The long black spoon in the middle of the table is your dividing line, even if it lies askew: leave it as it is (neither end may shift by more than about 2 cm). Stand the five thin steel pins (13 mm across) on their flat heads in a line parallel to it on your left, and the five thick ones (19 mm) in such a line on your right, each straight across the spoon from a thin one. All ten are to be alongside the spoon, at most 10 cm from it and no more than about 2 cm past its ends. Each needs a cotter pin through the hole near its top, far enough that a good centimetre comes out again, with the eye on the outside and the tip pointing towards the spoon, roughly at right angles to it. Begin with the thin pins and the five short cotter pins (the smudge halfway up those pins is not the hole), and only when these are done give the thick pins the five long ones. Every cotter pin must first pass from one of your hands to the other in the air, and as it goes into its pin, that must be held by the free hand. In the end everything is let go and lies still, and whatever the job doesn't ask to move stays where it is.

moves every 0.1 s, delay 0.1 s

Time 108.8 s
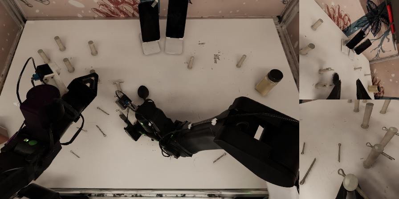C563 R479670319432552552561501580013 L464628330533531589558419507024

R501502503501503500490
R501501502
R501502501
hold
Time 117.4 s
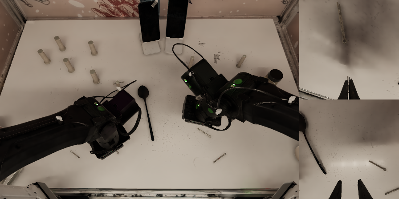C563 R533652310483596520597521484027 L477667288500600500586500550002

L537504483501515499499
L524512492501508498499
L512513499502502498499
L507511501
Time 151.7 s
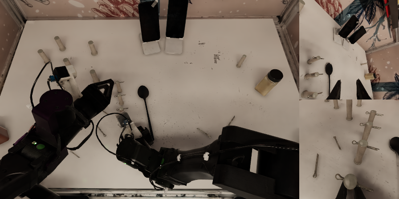C563 R481669308455551573586500552013 L475628326545531584559419498024

hold
hold
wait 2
R501501500500500499515 L495505493495499502491
R501501500500500499515 L490511487490497504491
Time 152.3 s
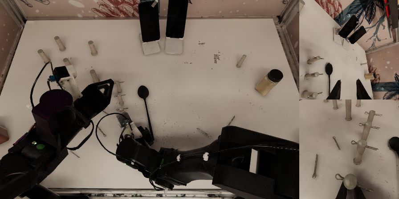C563 R482669308456551574586500551013 L475628325545531584559419498023

R501501500500500499513 L479523474478494508494
L470533463468492512500
R505499497499501499500 L461547453458488515500
R510497493499502498500 L454561444451485519500
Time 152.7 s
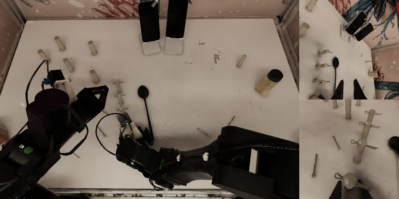C563 R482670308456551574586500551027 L471629320540545580563423512016

R514495484497501498500 L450570436446483520500
R516491477495499499500 L447570431444482521500
R523478473493498499500 L445564429445479521500
R527467473491498500500 L446559427446478520500
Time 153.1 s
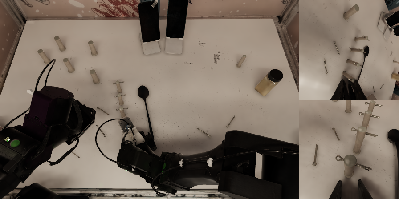C563 R485670303458555572586498551027 L459644307521581556568448551016

R540464483482499496500 L451553431453479518500
R552468492474500491500 L457547437459481516500
R565481494464503485500 L470537454473487511500
R572491493457505481500 L479534465481492508500
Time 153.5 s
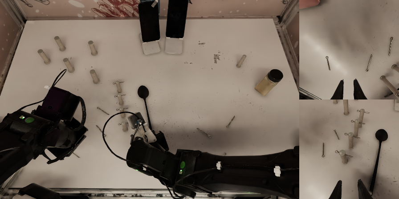C563 R494656299459565564586505551027 L447660293501598518561485578016

R567498484456505482500 L486522474489495506500
R563502475456505483500 L490513482493497505500
R552505472463504486500 L492507485495498504500
R540502473470503490500 L492506484494498505500
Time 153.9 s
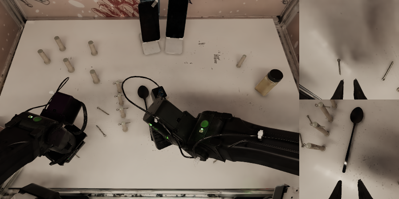C563 R512652302475588539592509539027 L445665290498599511559493581016

R526501477480502494500 L491506482493498505500
R515500481487500497500 L491506481493498505500
R508499486492500500500 L491506483493499504500
R504497491495500501500 L493504486495499503500
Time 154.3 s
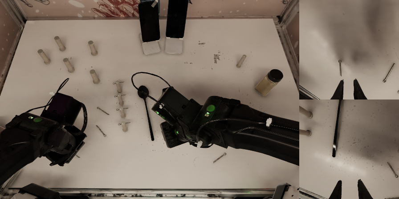C563 R519653298483596524594508534027 L444666289496599509557494582016

R503496494496500502500 L496501492497500502500
R502496495497500502500 L498500496
R502495496
R501495497
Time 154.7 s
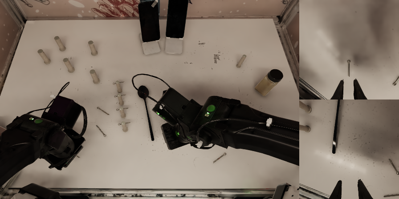C563 R520653296483596520593510534027 L443667286494600505557499582016

R501496499
hold
hold
hold
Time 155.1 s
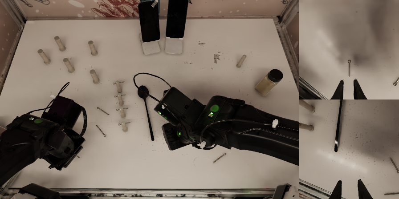C563 R519652295481596520593511535027 L443667286493600505557499582016

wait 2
L501508501500500500508
L501516501500500500508
L501520501500500500506
L501519502
L502514505
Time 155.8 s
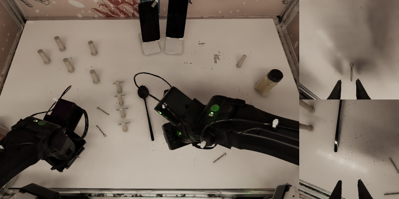C563 R520652295481596520593511534027 L443671285493600504557501582023

L503512506
L502508504
L502505503
L501503502
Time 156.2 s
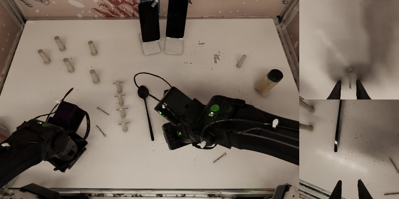C563 R520652295481596520593511534027 L443674285493600505557500582024

L501503501
L501503501
L501503501
L501503501
L501503501
L501503501
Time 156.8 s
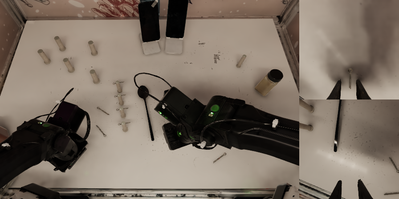C563 R520652295481596520593511534027 L443674285493600505557500582024

L501503501
L501503501
L501503501
L500503501
L501503501500500499476
L501503501500500499476
L501503500500500499491
L500503499
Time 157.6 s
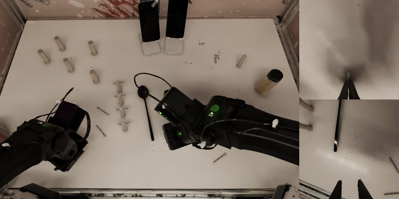C563 R520652295481596520593511534027 L443674286493600506557499582002

L500503499
L501503499
L501503499
L501503499
L500491498
L501479498
L522473494499508500499
L545468491499516499499
L564475488499520500499
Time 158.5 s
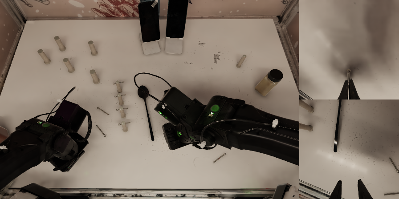C563 R520652295481596520593511534027 L447670285494600507562498579002

L567484484499516501499
L557494485498508501499
L547498490500501501499
L529505498501496500499
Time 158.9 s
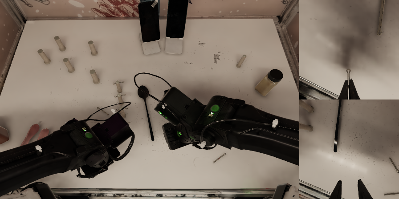C563 R520652295481596520593511534027 L468668280495600506580501561002

L518512502502495499499
L508511504502496498499
L504509503502497499499
L501506502
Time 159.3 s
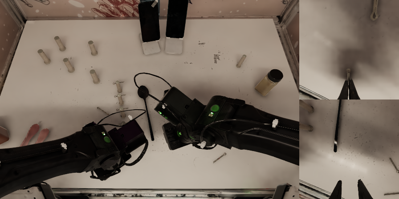C563 R520652295481596520593511534027 L474673279495600506578500563002

L501505502
L500502501
L498502500
L498501499
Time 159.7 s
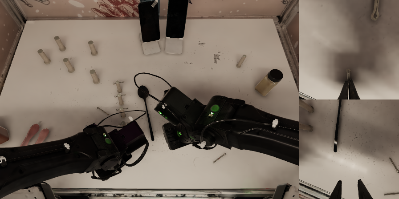C563 R520652295481596520593511534027 L474674280495600507577499564002

L498501499
L498501499
L498501499
L498501499
L498501499
L498501499
L498501499
L498501499
L498501499
L498501499
R500500500500500500488 L498501499499500501524
R499500500500500500488 L498501499499500501524
R500500500500500500493 L497501498499500501517
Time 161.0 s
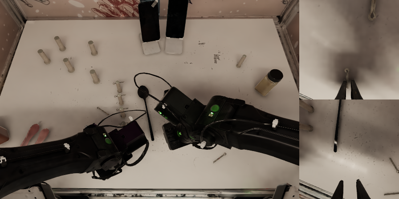C563 R520652295481596520593511534019 L476674281497600509577496564016

R500500500 L492502494497500504500
L492502494497500504500
L492502494497500504500
L492502494497500503500
L492502494497500504500
L492495494497500504500
L492488494497500504500
L491472496497500503500
L492456499499499500500
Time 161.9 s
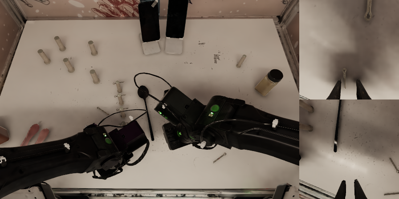C563 R520652295481596520593511534015 L475673280496600508577498564024

L487445520508494490500
L476444536516489483500
R491502496499497499500 L464450547522486482500
R481503493499494498500 L461458549526489484500
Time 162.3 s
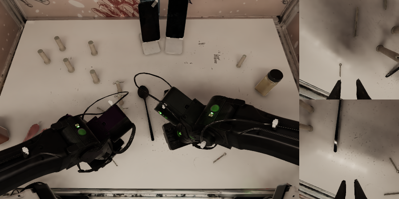C563 R520652295481596520593511534015 L471659288507598520568480571024

R461506487497489496500 L463463551530493488500
R443505481497485495500 L468461557535495490500
R430505476496483494500 L472456561540498493500
R429507472496483493500 L474451565544499496500
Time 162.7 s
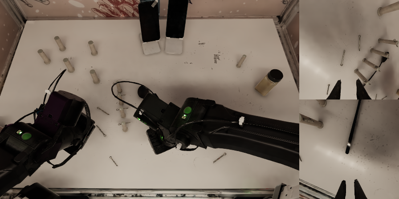C563 R507656292484597516590508544015 L456650303513587548551453571024

R432508471496484491500 L474447567546501500500
R435509469495485490500 L474443569548501503500
R449513473496488490500 L477441564546502506500
R463518476496490490500 L481439559544503508500
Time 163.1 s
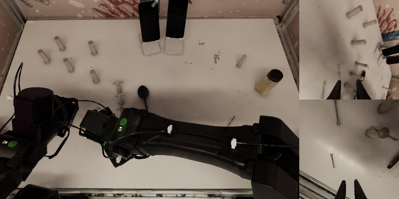C563 R481659285486598511582505558015 L445643320508564576547430554024

R487521483496494491500 L487442548538504508500
R500521489497496493500 L491445539533504507500
R507513492498497495500 L497451526526504505500
R505507494498498496500 L500457517520504504500
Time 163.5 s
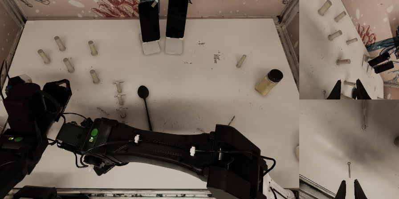C563 R474665282492599508579501562015 L439637332505544590552422536024

R503504494498498497500 L502466510515503503500
R502503495498498498500 L501473506511502502500
R502503495498498498500 L500477505509502501500
R502503494498498498500 L501479504508502501500
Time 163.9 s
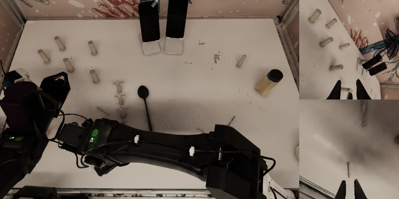C563 R474666282492599508579501562015 L439633335505537593553420528024

R502503495498498498500 L501480504507502501500
R502502495 L501484503506501501500
R500500496 L500488502504501500500
R499498497 L500492502
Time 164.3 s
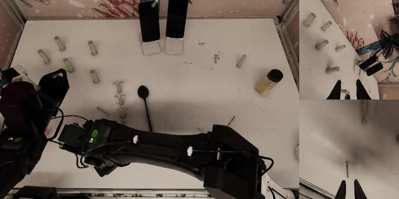C563 R475667281495600507578500563015 L440629335506532595555420523024

R498498498 L500495501
R498498499 L500497501
R498499500 L500497501
L500497501
